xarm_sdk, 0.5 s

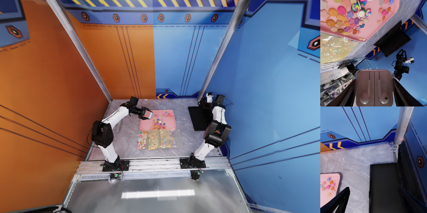R 463 -472 219, 78 12 -61, -1 -98 -20, 86. L 352 35 209, 0 -85 -53, 74 -36 57, 59. Camera -130 -42 892, 65 -2 -76, -3 -100 0
right.set_servo_cartesian([463.2, -472.3, 219.3, -161.7, -50.0, -14.7])
right.set_gripper_position(803)
left.set_servo_cartesian([352.2, 34.7, 208.6, 132.8, 38.8, 30.1])
left.set_gripper_position(549)

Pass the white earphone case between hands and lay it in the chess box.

right.set_servo_cartesian([435.5, -386.3, 226.6, -137.8, -49.3, -31.5])
right.set_gripper_position(805)
left.set_servo_cartesian([375.6, -47.0, 216.1, 139.7, 56.9, 33.6])
left.set_gripper_position(485)
